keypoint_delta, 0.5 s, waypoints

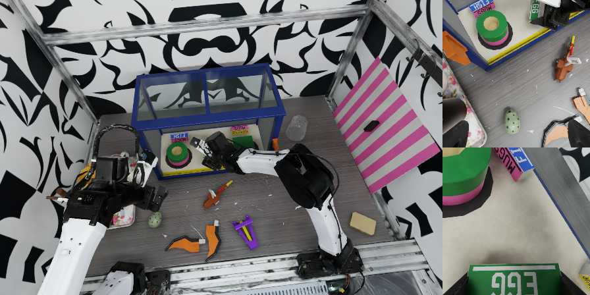R -64 832 537, -38 69 62, 45 -44 77, 75. L -229 670 308, 23 82 53, 91 0 -41, 95. Camera 889, -2 83 56, 100 3 0

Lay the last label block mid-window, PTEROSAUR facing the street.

R469499567544420615563496492 L500500500504500498496500502
